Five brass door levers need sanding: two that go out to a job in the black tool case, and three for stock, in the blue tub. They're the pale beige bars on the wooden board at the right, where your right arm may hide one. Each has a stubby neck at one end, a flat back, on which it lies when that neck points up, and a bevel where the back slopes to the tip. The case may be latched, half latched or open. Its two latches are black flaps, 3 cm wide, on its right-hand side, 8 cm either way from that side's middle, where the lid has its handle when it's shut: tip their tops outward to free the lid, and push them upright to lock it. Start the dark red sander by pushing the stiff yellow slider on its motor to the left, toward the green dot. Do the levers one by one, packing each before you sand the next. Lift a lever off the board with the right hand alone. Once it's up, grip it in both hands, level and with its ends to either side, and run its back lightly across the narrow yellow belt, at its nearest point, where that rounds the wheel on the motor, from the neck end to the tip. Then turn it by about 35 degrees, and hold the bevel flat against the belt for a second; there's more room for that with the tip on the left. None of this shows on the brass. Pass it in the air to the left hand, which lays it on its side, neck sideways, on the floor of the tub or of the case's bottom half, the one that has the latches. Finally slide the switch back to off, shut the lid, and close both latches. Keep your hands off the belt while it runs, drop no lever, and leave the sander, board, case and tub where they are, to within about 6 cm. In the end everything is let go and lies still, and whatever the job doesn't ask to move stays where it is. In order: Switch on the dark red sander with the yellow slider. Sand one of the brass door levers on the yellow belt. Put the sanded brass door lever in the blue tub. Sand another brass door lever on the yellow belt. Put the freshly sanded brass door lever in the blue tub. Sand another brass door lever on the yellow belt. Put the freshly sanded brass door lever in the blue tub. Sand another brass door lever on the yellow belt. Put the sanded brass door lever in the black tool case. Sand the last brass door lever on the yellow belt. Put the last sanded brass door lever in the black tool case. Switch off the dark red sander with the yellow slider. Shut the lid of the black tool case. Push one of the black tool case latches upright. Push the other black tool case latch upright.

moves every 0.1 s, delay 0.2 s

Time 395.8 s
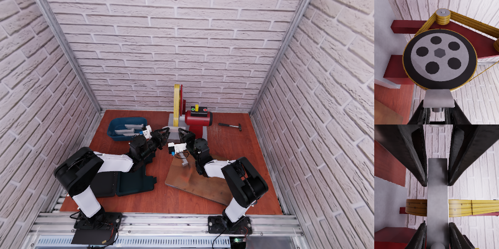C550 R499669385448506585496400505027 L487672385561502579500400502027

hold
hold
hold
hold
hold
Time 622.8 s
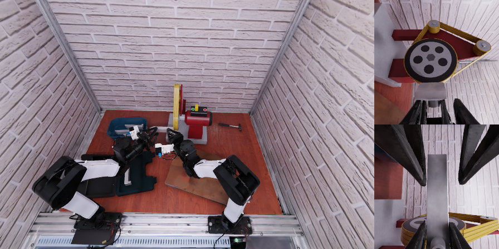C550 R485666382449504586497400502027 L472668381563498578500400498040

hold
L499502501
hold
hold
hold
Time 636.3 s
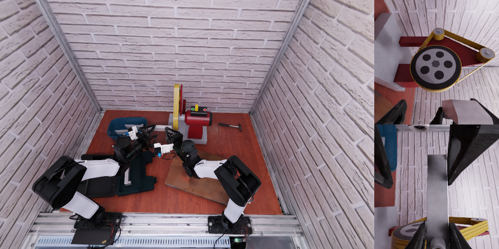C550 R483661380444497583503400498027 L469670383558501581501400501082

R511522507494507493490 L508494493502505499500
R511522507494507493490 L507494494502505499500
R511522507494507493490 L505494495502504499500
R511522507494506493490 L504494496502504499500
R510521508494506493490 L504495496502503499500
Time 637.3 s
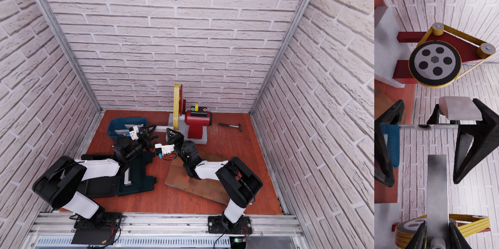C550 R485663379447500585501400500027 L471670382562501579501400500087

R500505502 L499496500
R499502501 L499497500
L499498500501499499467
L499499500500499500467
L499500500500499500483
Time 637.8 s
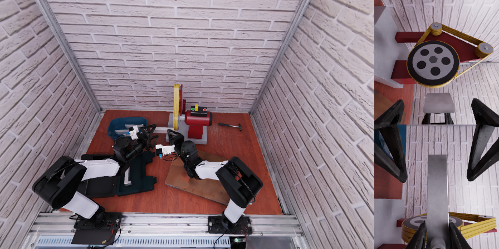C550 R485665380448504585497400503027 L471669382562499579501400499079

hold
hold
hold
hold
hold
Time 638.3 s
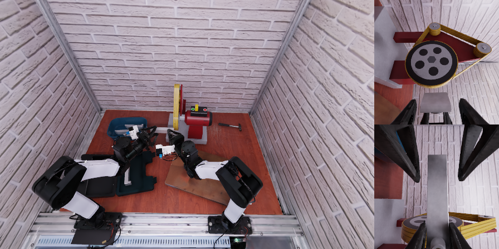C550 R485665380448504585497400503027 L471668382561499579500400498054

hold
hold
hold
R500498500
R500498500
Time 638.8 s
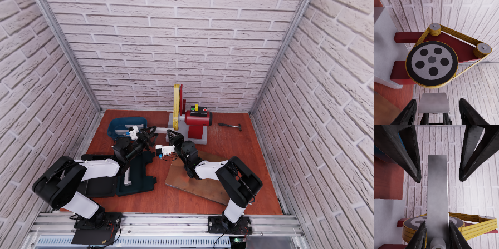C550 R485666380448504585497400503027 L471668382561499579500400498054

R500498501
R500498500
R500498500
R500497500
R500497500
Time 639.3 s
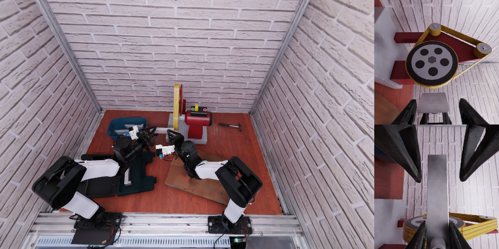C550 R485666380447504585497400503027 L471668382561499579500400498054

R500498500
R500498500
R500498500
hold
hold
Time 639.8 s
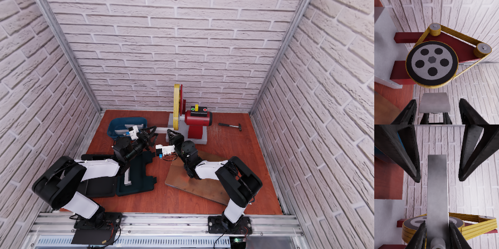C550 R485666380447504585497400503027 L471668382561499579500400498054

hold
hold
hold
hold
hold
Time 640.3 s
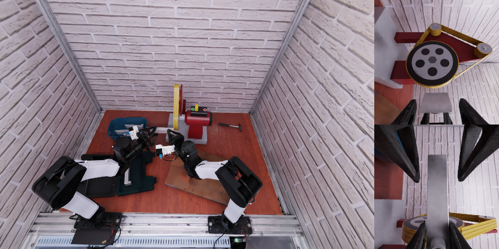C550 R485666380447504585497400503027 L471668382561499579500400499054

hold
hold
hold
hold
hold
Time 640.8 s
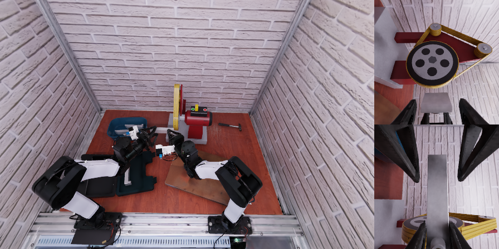C550 R485666380447504585497400503027 L471668382561499579500400499054

hold
hold
hold
hold
hold
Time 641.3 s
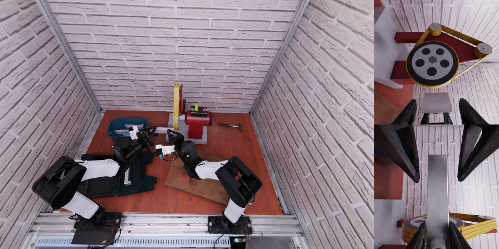C550 R485666380447504585497400503027 L471668382561499579500400499054

hold
hold
hold
hold
hold
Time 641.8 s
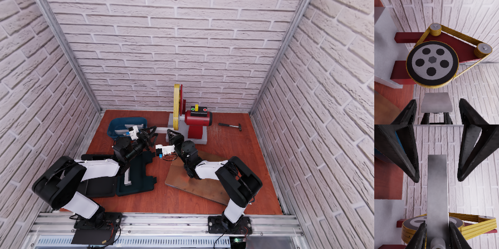C550 R485666380447504585497400502027 L471668382561499579500400499054

hold
hold
hold
hold
hold
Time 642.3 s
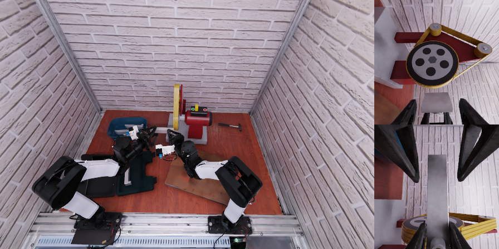C550 R485666380447504585497400502027 L471668382561499579500400499054

hold
hold
hold
hold
hold
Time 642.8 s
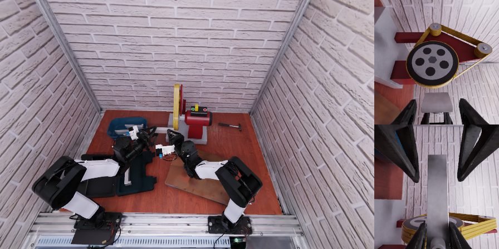C550 R485666380447504585497400502027 L471668382561499579500400499054

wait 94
L500500500500500500495
L500500500500500500495
L500500500500500500495
L500500500500500500495
L500500500500500500495
L500500500500500500495
L500500500500500500495
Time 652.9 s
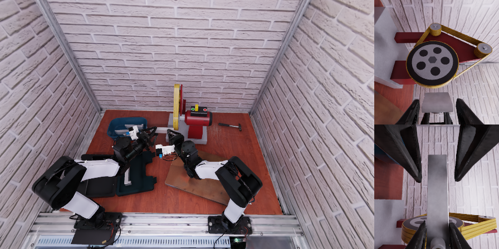C550 R485665380447504585497400502027 L471668382561499579500400499046

L500500500500500500495
L500500500500500500495
L500500500500500500495
L500500500500500500495
L500500500500500500495
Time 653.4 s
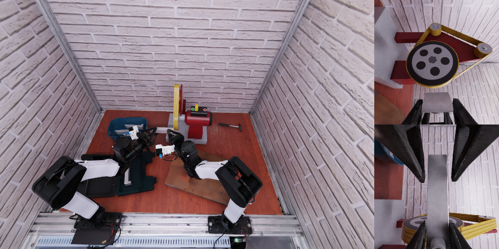C550 R485665380447504585497400502027 L471668382561499579500400499036

L500500500500500500495
L500500500500500500495
L500500500500500500495
L500499500500500500495
L500499500500500500495
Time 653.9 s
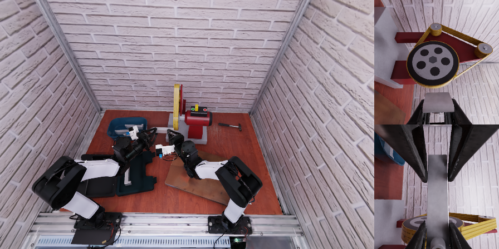C550 R485665380447504585497400502027 L471669382561500579501400499028

L500499500500500500495
L500499500500500500495
L500499500500500500509
hold
hold
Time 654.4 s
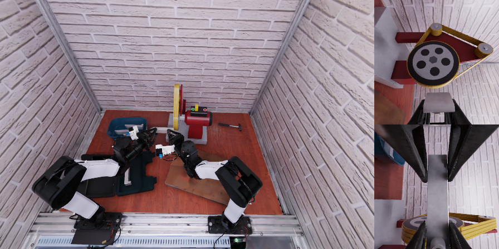C550 R485665380447504585497400503027 L471669382561500579501400499027

hold
hold
hold
hold
hold
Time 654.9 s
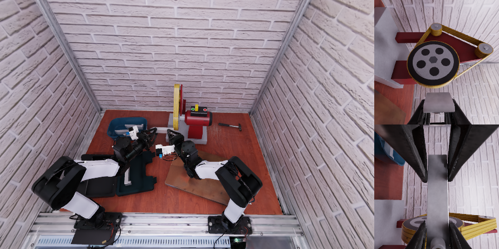C550 R485665380447504585497400503027 L471669382561500579501400499027

hold
hold
hold
hold
hold
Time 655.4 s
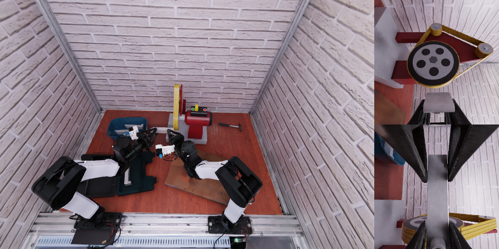C550 R485665380447504585498400503027 L471669382561500579501400499027

hold
hold
hold
hold
hold
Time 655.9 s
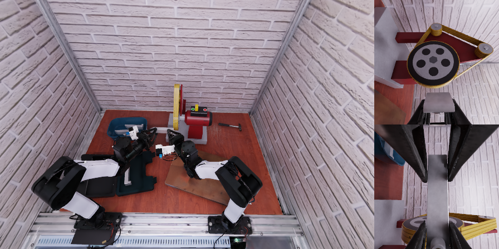C550 R485665380447504585498400503027 L471669382561500579501400499027

hold
hold
hold
hold
hold
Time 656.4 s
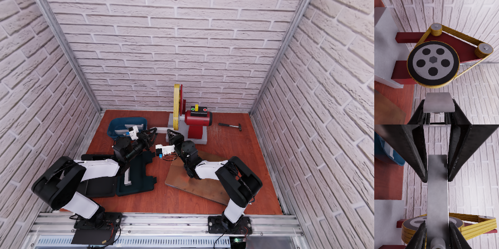C550 R485665380447504585497400503027 L471669382561500579501400499027

hold
hold
hold
hold
hold
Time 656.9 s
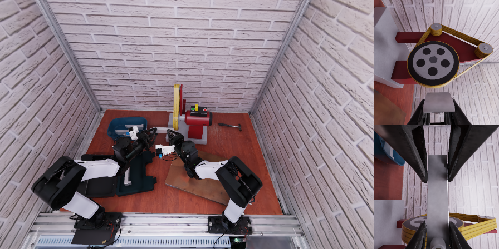C550 R485665380447504585497400503027 L471669382561500579501400499027

hold
hold
hold
hold
R500500504 L500500504
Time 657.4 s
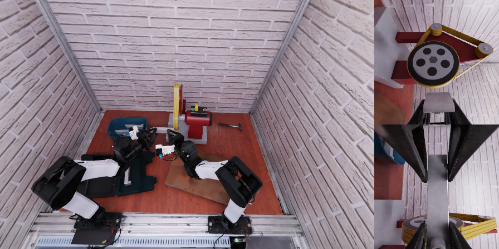C550 R485665380447504585497400503027 L471669382561500579501400499027

R500500508 L501500508
R501500511 L501500511
R501502513 L502502513
R501506514 L502505513
R500508515 L501507514
R500509514 L502509513
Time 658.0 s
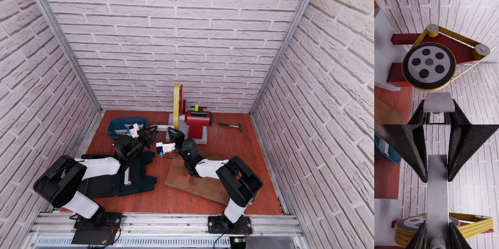C550 R486663382448502585497400500027 L472666384561498579500400497027

R501509514 L502509512498501501500
R504510509 L506509508
R506510506 L508510505
R509511504 L511510502
R512508503 L512507503
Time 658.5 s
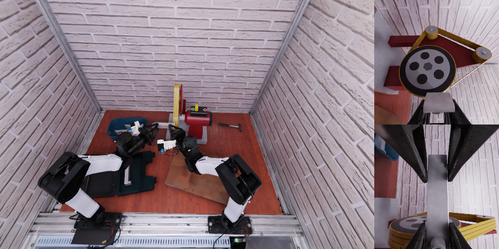C550 R487663386447502585497400500027 L472666388561498579500400497027

R515505503 L514503502
R516501502 L516500502
R518498502502502501490 L517497501
R519497502503502500490 L518496500503501500500
R519498502503502500490 L518497500503502500500
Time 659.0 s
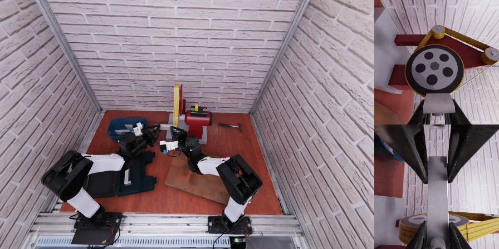C550 R489666386446505584497400505027 L475669388560502580501400501027

R519499502503503500490 L518498500503502500500
R519499502502503500490 L518499500503502500500
R519498502502503500490 L518498500503502500500
R520497503502503500490 L518497500503502500500
R520498503502503500490 L518497500503502500500
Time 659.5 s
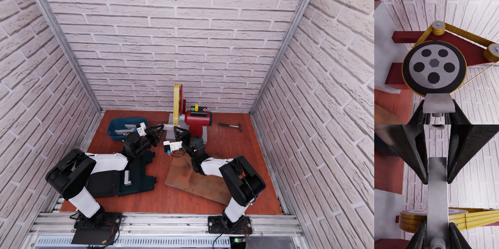C550 R494666385445505583497400504027 L480669388559502580501400501027

R520499503502503500490 L518498500503502500500
R520499503502503500490 L518498500503502500500
R520498503502504500490 L518497500503502500500
R520497503502504501490 L518496501504501499500
R520497503502504501490 L518496501504501500500
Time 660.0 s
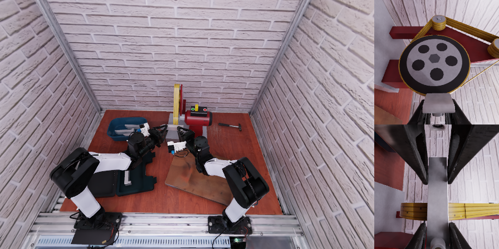C550 R498666385444505583497400504027 L484669388560502580502400502027

R520499503502504500490 L518497501503501500500
R520497504502504501490 L517496501503502500500
R520497504503504501490 L517496501504502499500
R521497504502504501490 L518496501504502499500
R500500500500500500490 L500500500500500500500
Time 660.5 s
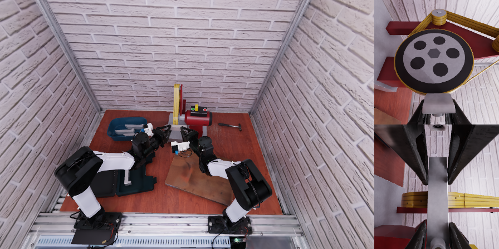C550 R502666385444505583497400504027 L489669388560502580502400502027

R500500500500500500490 L500500500
L498501500
hold
L498501500
L498501500
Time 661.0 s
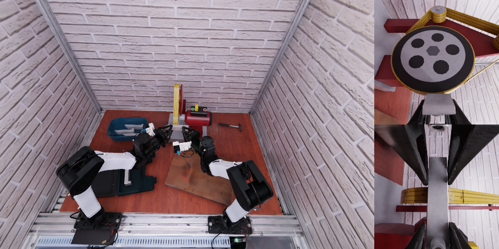C550 R504666385444505583497400503027 L491669387560502580501400502027

L498501500
hold
hold
hold
L500502499
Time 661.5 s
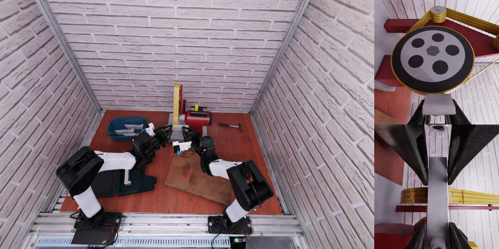C550 R504666385444505582497400503027 L490669387560502580501400502027

L500502499
R501501501 L500502499
R501501501 L500502499
L500502499
L500502498
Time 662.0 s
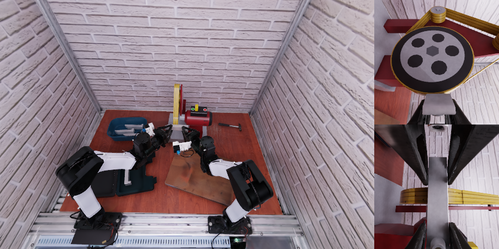C550 R504665385444505582497400503027 L490669387560502580501400502027

R501501501 L500502499
R501501502 L500502499
R501501501 L500502499
R501501501 L500502499
R501501501 L500502499
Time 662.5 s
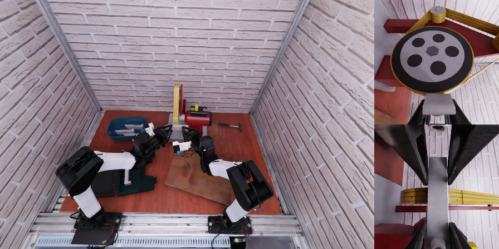C550 R504665385444504582497400503027 L490669387560502580501400502027

R501501501 L500502499
R501501501 L501502499
R501501501 L501502499
hold
hold
